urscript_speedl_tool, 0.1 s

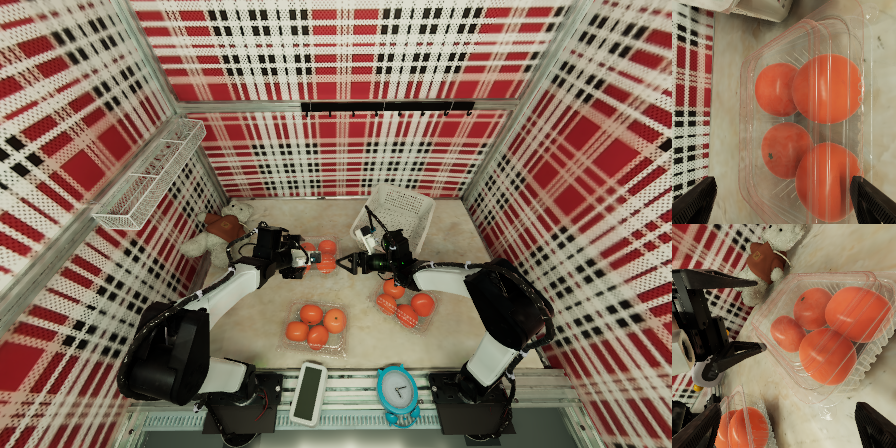R 31 672 392, -90 36 26, 45 72 53, 94. L -118 675 421, 43 69 58, 5 63 -78, 94. Camera 796, 0 77 64, 100 0 0

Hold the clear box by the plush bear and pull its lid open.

speedl(in_tool([-0.001, -0.017, 0.046, 0.00, 0.00, 0.00]), a=5) # right
rq_move(0) # right
speedl(in_tool([0.029, -0.096, -0.053, -0.05, 0.00, -0.02]), a=5) # left
rq_move(0) # left
